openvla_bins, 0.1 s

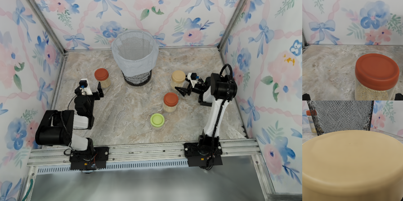R 181 -115 1063, -90 -36 25, 44 -78 45, 94. L -341 -91 954, -9 -83 54, 100 -7 5, 94. Camera 938, 1 -47 -88

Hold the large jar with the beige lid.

128 128 128 128 128 128 255 128 128 128 128 128 128 255
